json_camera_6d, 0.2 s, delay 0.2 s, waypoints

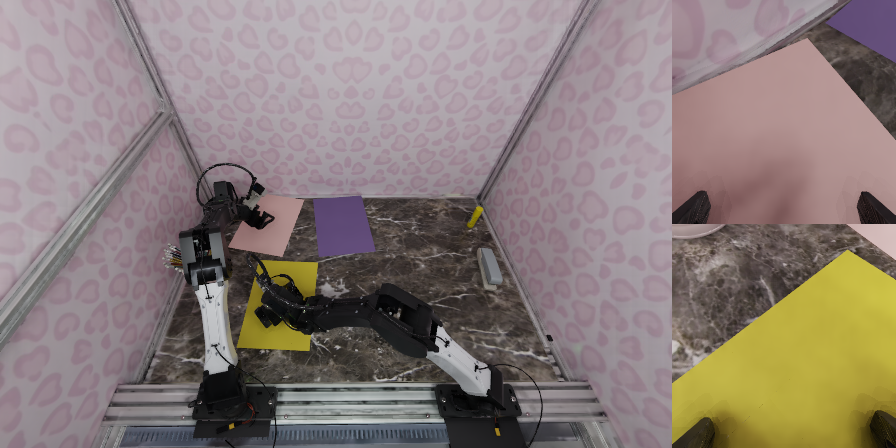R -202 239 884, -56 -1 83, 70 -55 46, 88. L -278 -43 1077, 51 -3 86, 75 50 -43, 87. Camera 847, 1 -65 -76
{"right": {"position": [-0.202, 0.239, 0.884], "rotation": [-0.452, -0.836, -0.311, 0.697, -0.549, 0.461], "gripper": 0.088}, "left": {"position": [-0.278, -0.043, 1.077], "rotation": [0.415, -0.866, -0.279, 0.753, 0.499, -0.429], "gripper": 0.087}}

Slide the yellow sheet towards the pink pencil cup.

{"right": {"position": [-0.212, 0.251, 0.914], "rotation": [-0.512, -0.806, -0.297, 0.660, -0.590, 0.465], "gripper": 0.088}, "left": {"position": [-0.278, -0.043, 1.076], "rotation": [0.417, -0.864, -0.281, 0.752, 0.502, -0.427], "gripper": 0.089}}
